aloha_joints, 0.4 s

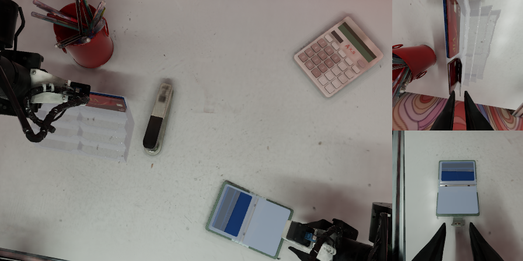R joints 5 65 23 -34 -37 -68, 169 -188 45, 14 62 -78, 97 -23 -1, 40. L joints 2 95 81 -66 1 91, 334 318 152, 16 -1 -99, -99 -4 -16, 14. Camera 158 -5 817, 23 6 -97, 18 -98 -1
[0.039, 1.659, 1.415, -1.158, 0.009, 1.585, 0.16, 0.079, 1.134, 0.394, -0.597, -0.637, -1.194, 0.45]

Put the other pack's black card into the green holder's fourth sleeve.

[0.032, 1.664, 1.444, -1.191, -0.006, 1.606, 0.16, 0.079, 1.134, 0.394, -0.597, -0.637, -1.194, 0.45]
